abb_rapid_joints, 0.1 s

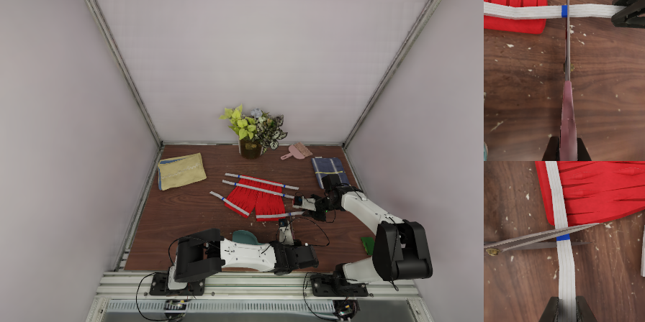R joints 3 86 51 -45 -26 -76, 270 -216 72, 12 44 -89, 99 -16 5, 12. L joints -84 111 73 -23 -31 -80, 136 -136 77, 54 -36 -76, -4 -91 40, 9. Camera -98 64 895, 63 0 -78, 0 -100 0
T_ROB_R: MoveAbsJ [3.1,86.4,50.8,-45.2,-25.5,-75.8], vmax, fine, tool0;
T_ROB_R: g_MoveTo 11.9;
T_ROB_L: MoveAbsJ [-84.3,111.1,73.4,-23.2,-30.5,-80.3], vmax, fine, tool0;
T_ROB_L: g_MoveTo 9.0;

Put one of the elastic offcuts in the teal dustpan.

T_ROB_R: g_MoveTo 7.2;
T_ROB_L: MoveAbsJ [-86.1,113.4,73.0,-20.0,-37.0,-82.4], vmax, fine, tool0;
T_ROB_L: g_MoveTo 0.0;
